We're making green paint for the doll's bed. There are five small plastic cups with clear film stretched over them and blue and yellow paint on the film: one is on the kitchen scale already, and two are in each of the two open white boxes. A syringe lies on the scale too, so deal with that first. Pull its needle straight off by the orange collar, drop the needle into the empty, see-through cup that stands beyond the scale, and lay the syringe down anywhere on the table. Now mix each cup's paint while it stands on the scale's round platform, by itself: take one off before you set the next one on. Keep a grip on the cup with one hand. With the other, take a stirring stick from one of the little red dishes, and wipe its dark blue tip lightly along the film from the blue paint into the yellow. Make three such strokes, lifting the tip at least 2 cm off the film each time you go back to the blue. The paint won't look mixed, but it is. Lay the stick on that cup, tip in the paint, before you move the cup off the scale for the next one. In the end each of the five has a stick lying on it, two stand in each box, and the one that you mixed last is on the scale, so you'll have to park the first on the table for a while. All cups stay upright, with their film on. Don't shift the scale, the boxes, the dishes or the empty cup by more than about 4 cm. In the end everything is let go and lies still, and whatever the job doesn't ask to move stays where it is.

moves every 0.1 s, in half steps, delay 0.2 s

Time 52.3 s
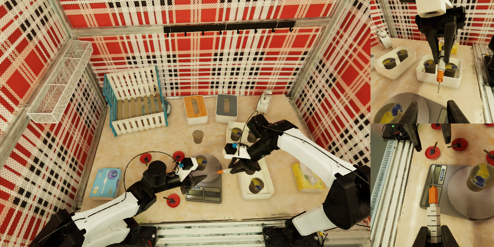C552 R540679331436573476481516597014 L516676326594514531532501405032

R500478492502494506490 L510428496517504471500
R498478492500496506490 L506434498515502477500
R498478496500498506490 L504458498509502484500
R498478498 L504468498507502488500
R498482498 L504478498504502492500
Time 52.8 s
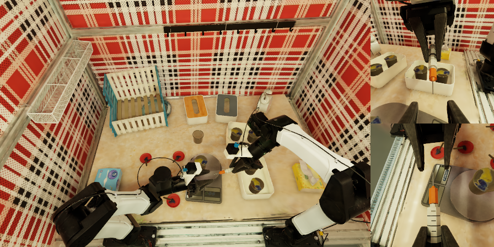C552 R541678330437573472474514596014 L520679324596506526527498404032

R498486498 L504488498
R498492498 L502496498
R498494498
R498496500
hold
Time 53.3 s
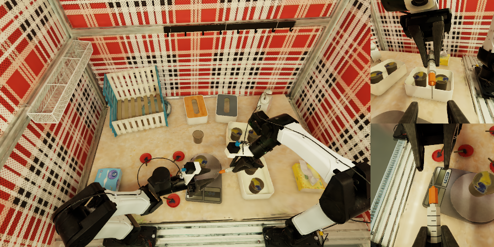C552 R541675330436571472474514595014 L521676324597501526526499403032

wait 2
L516496509500498500500
L531492518502496498500
L549496524
L557508531498492502500
L549512524498494502500
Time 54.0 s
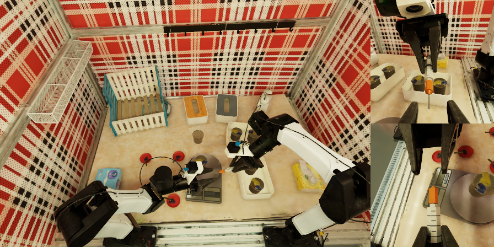C552 R541675330435571472474514595014 L524674324597500524524500403032

L539510518498496502500
L519510515
L509510512498494502500
L501510512498494502500
L500512510498494502500
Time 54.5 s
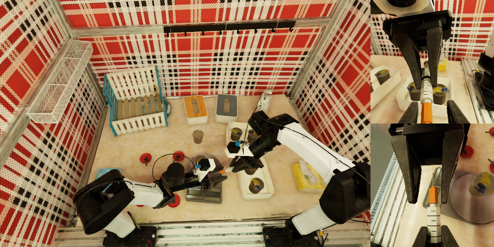C552 R541675330435571472474514595014 L533675326597500522522500403032

L500512510498494502500
L500512510498494502500
L500512508498494504500
L500506506
L500504504
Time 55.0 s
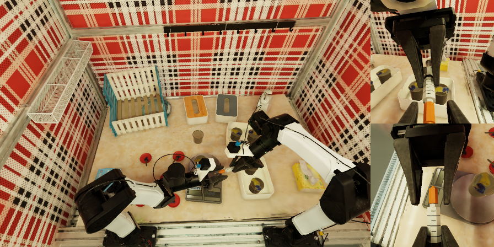C552 R541675330435571472474514595014 L533675326597501524524499403032

L500504502
hold
hold
hold
hold
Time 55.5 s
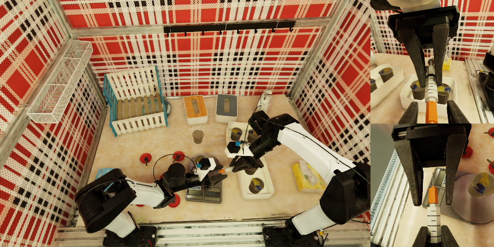C552 R541675330435571472474514596014 L533676327597501526526499403032

hold
hold
hold
hold
hold
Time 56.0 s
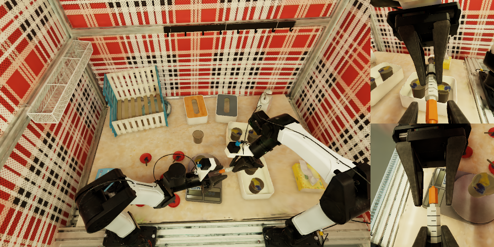C552 R541675330435571472474514596014 L533676327597502526526499403032

L500498498502502498469
L500498498502502498469
L500498500502502498489
L500498498502502498492
L500498498502502498492
L500498498502502498492
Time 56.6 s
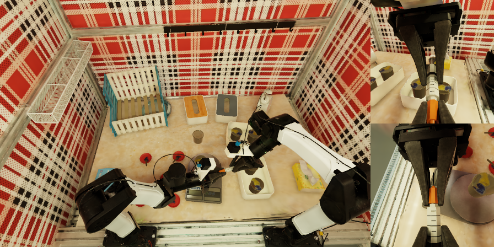C552 R541675330435571472474514596014 L533676327596502526526499403010

L486500493500502500492
L475502487500504504492
L463512480493502514492
L455524480489498523492
R510506504 L453522480487496527492
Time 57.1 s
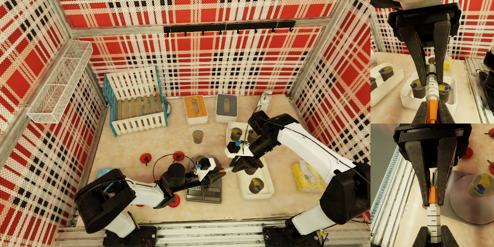C552 R540675330434570471473514595014 L532676327597502526526499403010

R516510509504502492490 L451524482489494527492
R525516513507504486490 L451522482489494527492
R533522518507506482490 L451518482487494527492
R543528520507508476490 L453512482487492527492
R551534524507510472490 L453508480489492527492
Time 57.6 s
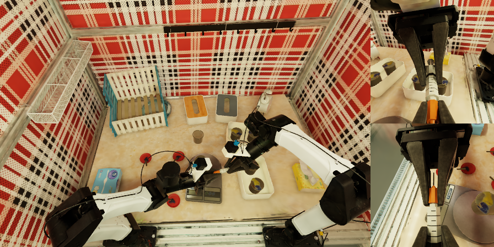C552 R534671327428562467469514594014 L527671324596511527528499404010

R559540527510510466490 L457478478495494518492
R563548529510510464490 L463446476502496508492
R533532512505502478490 L481448483
R508516492498496490490 L490480494500498506492
R499506488 L492520498493496512492
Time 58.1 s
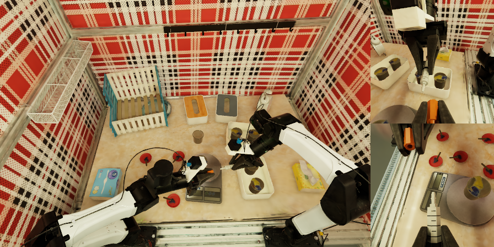C552 R541674331433570475476512596014 L520662321594515530531501405010

R492500490496498502490 L494528500493496512492
R490500492496498504490 L494518502496496508492
R492498496496498506490 L494514502498496506492
R494498496496500506490 L496510502498496504492
R494500498496500504490 L496504502
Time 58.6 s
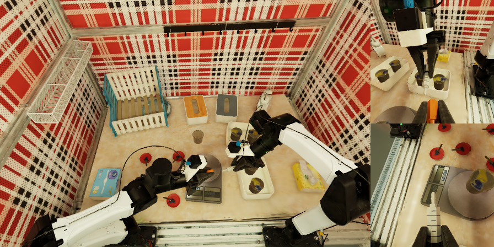C552 R542675331437573474475512596014 L520661320594517530530500405010

R494500498
R496500500
hold
hold
hold
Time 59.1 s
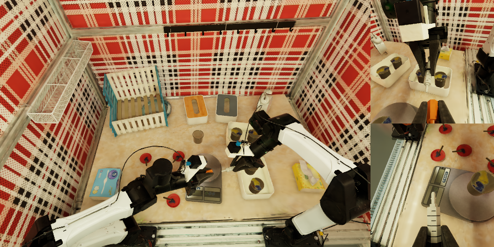C552 R541675330436572473474513596014 L519662320593519531532500405010

hold
hold
R518500509 L501502512500506504492
R537500516 L501506524498510508492
R576498542500504502490 L497516566491516522492
R611492567502510502490 L493522598486520533492
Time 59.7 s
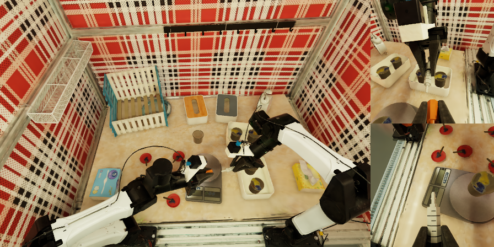C552 R542675330435571472474514596014 L519662321593520531531501405010

R630488590504518502490 L484526623480518545492
R634488597504522500490 L478536625475516553492
R636496597504526498490 L470540623469514559492
R637504597502530496490 L462548620465510562492
R630544596506532494490 L458556616463510564492
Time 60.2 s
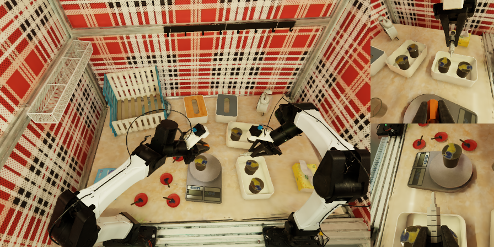C552 R564676349430569483490514599014 L517662349586543529532501405010

R619578598508534492490 L455562612463508564492
R592622587514534491490 L459596608469504563492
R576650586521536489490 L461624602475500559492
R551664561516530491490 L466660576477496555492
R539664554516526493490 L473676565482494551492
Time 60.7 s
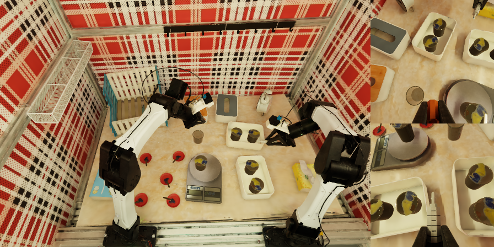C552 R587693367429570503516511598014 L515669384563574522530502405010

R525632531510516494490 L478676543484494543492
R515600513504508496490 L488666533490496536492
R512556505502504498490 L495632514489500523492
R510534498498504500490 L504602496489502512492
R510518498 L505568488490502506492
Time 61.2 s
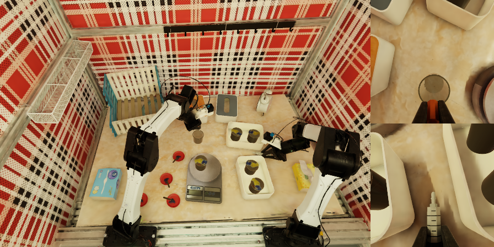C552 R589718368430571508524513596014 L511697394543589517534502406010

R510510500 L503548486490502504492
R510506502500504498516 L502534492492502502522
R512506503500502498516 L500532490492502502522
R510506500500502498514 L500534490490502504517
R508504500 L500534490490502504500
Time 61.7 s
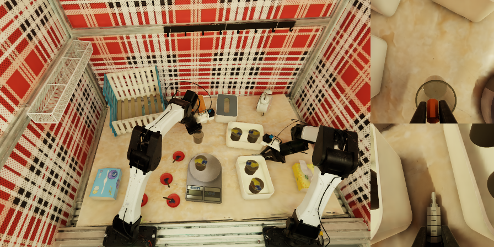C552 R589720368429570508524513596021 L512703394540590516533502406021

R506502500 L500530490490500502500
R504502500 L500516490494500502500
L500498492
L500496494
L500496496
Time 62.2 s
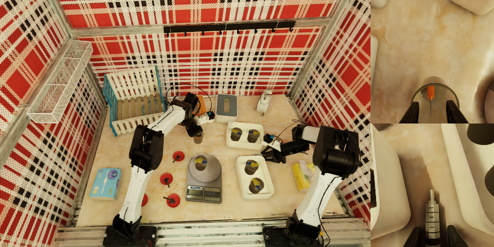C552 R589721368429570509525513596029 L512708394539591513533499405030

L500496496
L500496498
L500494498
L500496500
L500494500
L500494500
L500494500
L500494500
L500496500
L500496500
R498482494496500500500 L498482494498500500500
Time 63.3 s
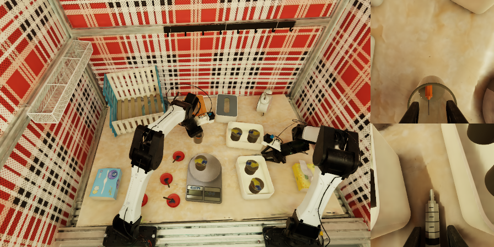C552 R590721368430570509525513596029 L512708393538592512532499405030

R497460488492500502500 L495468488494500502500
R491408480488504505500 L493436488498494496500
R483356473485506511500 L494404494505486488500
R471312485497516516512 L482396495519474475500
R456294494505524518512 L470400493532464463500
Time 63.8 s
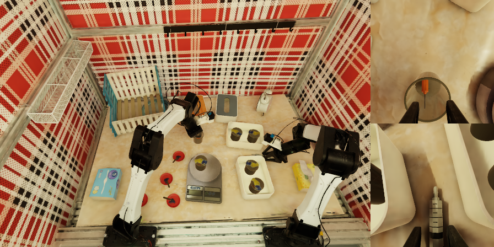C552 R590717367431572505525518595029 L511705391538592510533496406030

R422316494513534523518 L445430477540450454496
R394340499517538525512 L427448484549436446500
R358380497523540529519 L411472478549430446495
R342406506531544532513 L409478476553430448500
R336426500530548534520 L417494482554436457500
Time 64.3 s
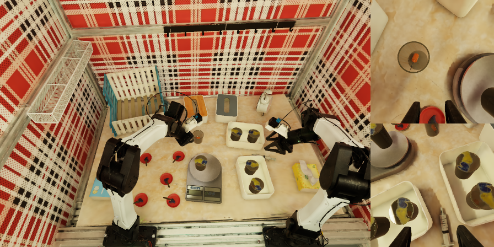C552 R582687365432570520539512591054 L499697376548582530555498417027

R340430500532550534513 L421506486554442465500
R348434497533552532513 L444532491533460482500
R354438495533554532507 L461552488512476497500
R358450491534550534500 L479524511510486500500
R362460491536546534500 L485506521510488500500
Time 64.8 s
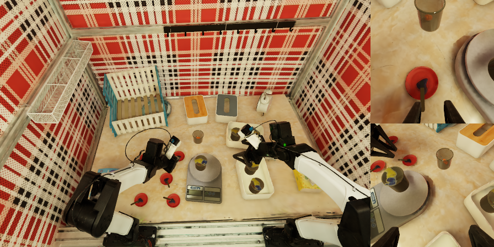C552 R549683355433562541556506582081 L484709359548568555577497437025

R382486492538534536500 L489496525510490500500
R396506495538522538500 L489496523508490500500
R439544487521508523500 L489498519508492502500
R465558476508496510500 L487500519506492502500
R475510485507494514500 L489500515506492502500
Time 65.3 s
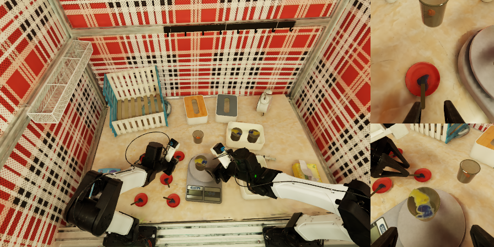C552 R524695346438555556566499575083 L483710359547567558579498438025

R474478493511492519500 L491502512504494500500
R472456499513494521500 L494500506
R474456497511494519500 L496500502
R478462495509494516500
R478464493509494516500
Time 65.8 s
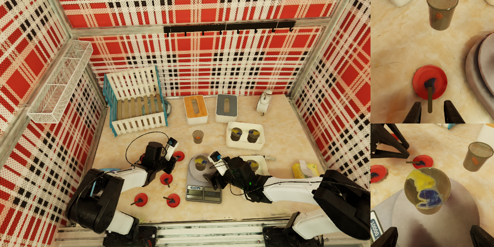C552 R523704344439556556567498574083 L482710361545565561581500441025

R480466495507494514500
R486470497507496512500
R490476500506498510500
R494484498504498506500
R496494498
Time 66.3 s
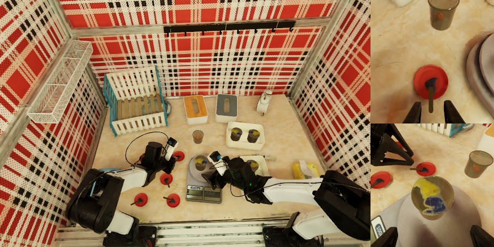C552 R521701344436551557566499575083 L482711361544565562581500442025

hold
hold
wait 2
R481478517515500519500 L502506506504500498500
R462454536532498540500 L501512512508500498500
R450456548542498550500 L501526516508500496500
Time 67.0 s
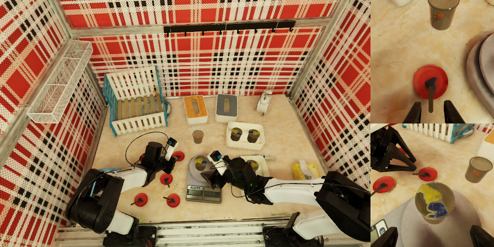C552 R520698344433547558565500576083 L482711361544565562581500442025

R449462552547500554500 L501534518510500496500
R462502542530502534489 L500540508504500498500
R476536531513502515489 L500540496498502502500
R487518523508502506494 L502520500
R491500520506502506500 L504506502
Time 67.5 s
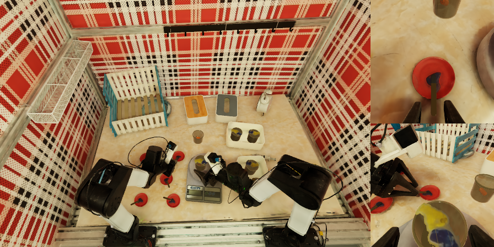C552 R513704350426528562564500577076 L481719361544566562582499442025

R495488516506502506500 L504500504
R497492514504502504500 L504500504
R497498512 L504502502
R497502512 L504502502
R500504510 L504502502
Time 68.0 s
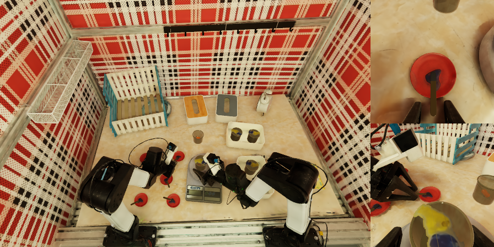C552 R511705351425524562564500577073 L481720361544566561582499442025

R502508506
R504504504
R502502504
hold
hold
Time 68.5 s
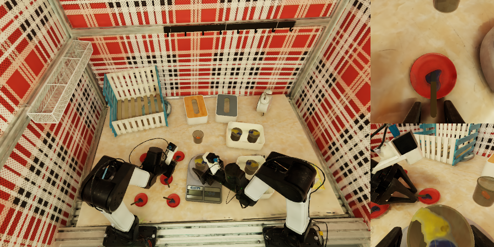C552 R511705352426523562564500577073 L481721361544566561582499442025

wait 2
L502500502
L500502502
L500500502500500498476
L500498502500500498476
L502498500500500498492
hold
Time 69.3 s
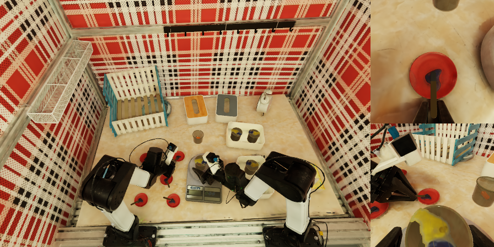C552 R511705352426523563564500576073 L481721361544566561581500442007

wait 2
L498492492494500502496
L495486484490500504496
L505456446470528503496
L514428415452556500496
L521384405446582495497
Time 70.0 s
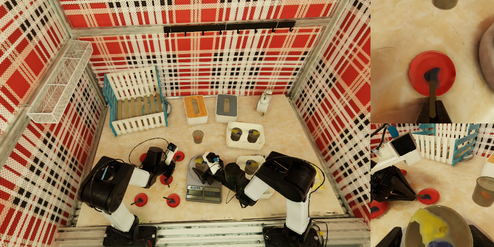C552 R511705352426523563564500576073 L481720360544568559581498441005

L521366393440600493497
L523374389438604499496
L527372391440606505496
L548400412449596512496
L567422429459588514497
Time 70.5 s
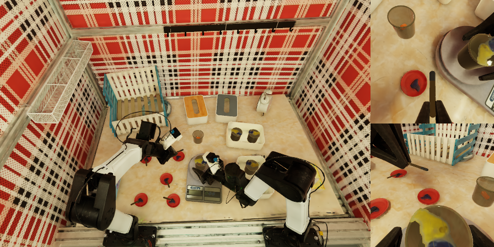C552 R511705352426523563564500576073 L485694358562574525549488414005

L588470426465580516497
L594512418465570518497
L565536435471548515496
L538540464482528509496
L505524474488512507496
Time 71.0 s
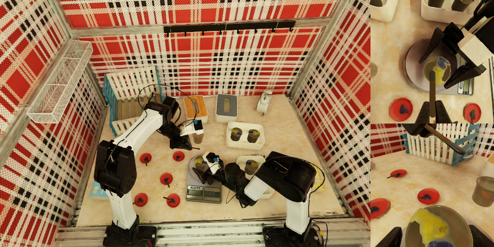C552 R511705352426523563564500576073 L504683355559579484502479402005

L493508484492504506496
L493502484492502504497
L493500484492502506497
L493500484492502506496
L493500484492502506497
L491502484492502504497
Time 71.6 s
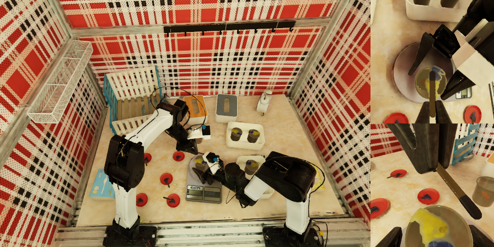C552 R511705352426523563564500576073 L508687353556580477495476403005

L491504488494500504497
L494504492
L496504494
L498504496
L498504498
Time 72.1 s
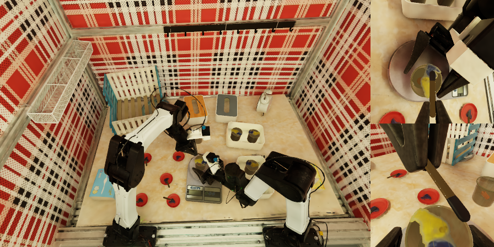C552 R511705352426523563564500576073 L507686352555580475494473404005

L498504498
L498504498
hold
hold
hold
hold
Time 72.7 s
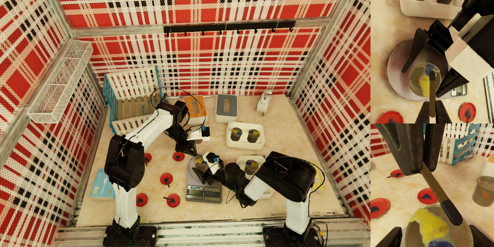C552 R511705352426524563564500576073 L507687351554580474495472404005

hold
R500500500500500500482 L502514492496502502496
R500500500500500500482 L505528484490504506496
R500500500500500500482 L505542486486504507496
R500500500500500500491 L504550492486502507496
R500502500500500500495 L502546494486502507496
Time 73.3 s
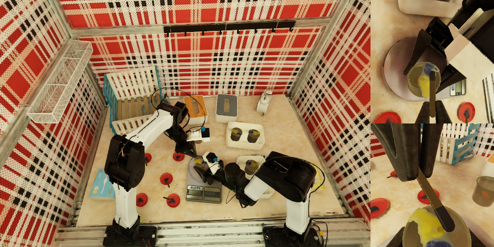C552 R511705352426524563564500576054 L506689351553580472495470405005

R500504500 L502538496488502505496
L492522502492498504496
R502504498500500500506 L482510503494494502496
R502502498 L464510506494490504496
L450508506494486504496
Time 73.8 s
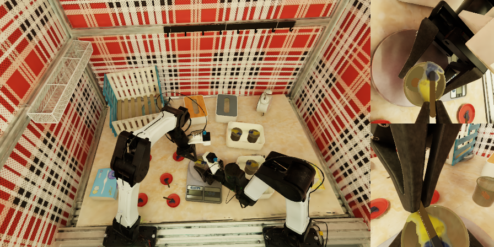C552 R511705352426523563564500576052 L507695350550579466495463407005

L442508507496484506496
L439506509498484508496
L454480506510490506496
L468454504520496505496
L494434500528504501496
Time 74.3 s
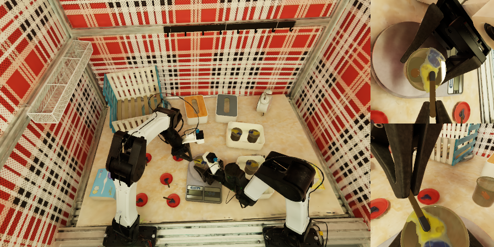C552 R511705352426523563564500576052 L501696350555576466502458409005

L518420499530508493496
L540454496518514495496
L556488497508518498496
L548524498496514504496
L532554502486508507496
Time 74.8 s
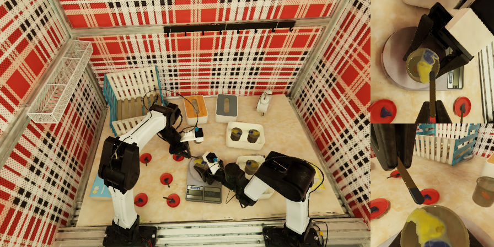C552 R511705352426523563564500576052 L502688350554580474499470405005

L512556505484504507496
L506540508490502506496
L493514512496496502496
L481510513498494504496
L463508514498488504496
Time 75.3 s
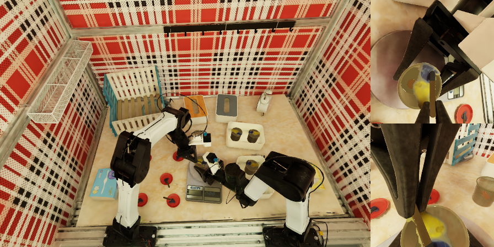C552 R511705352426523563564500576052 L507695348550579465494462408005

L447508517496484504496
L441508515496482506496
L441506515500484508496
L454480508512490507496
L468454504522494503496
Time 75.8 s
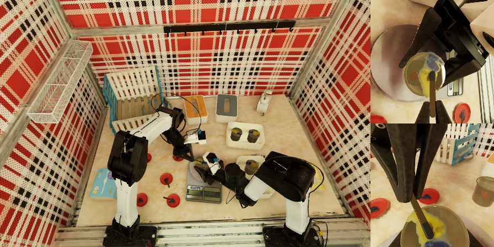C552 R511705352426523563564500576052 L503696350555576465500458409005

L492434502528502501496
L520422501530508493496
L542456500518514495496
L556490499508518498496
L548524498496514504496
